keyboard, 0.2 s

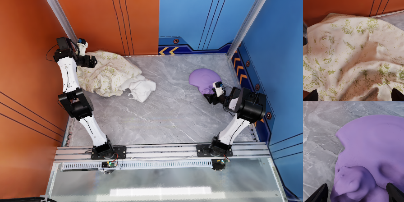R 379 929 574, -51 45 74, 83 4 55, 75. L -393 716 674, 14 76 63, 98 -2 -19, 93. Camera 955, -2 88 48, 100 2 0

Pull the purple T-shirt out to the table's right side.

R> d4 r7 s5
